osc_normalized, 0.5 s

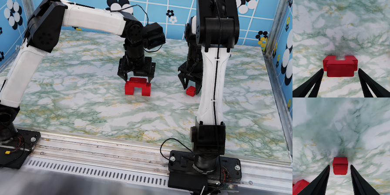R 343 -250 25, -1 1 -100, -45 -89 0, 48. L 308 -52 69, 28 0 -96, 5 -100 1, 80. Camera -537 -229 687, 76 13 -63, 17 -98 0

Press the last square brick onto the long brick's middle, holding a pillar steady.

[0.000, 0.000, 0.000, 0.000, 0.000, 0.000, -0.03, 0.004, 0.014, 0.234, -0.015, -0.209, -0.297, -0.75]
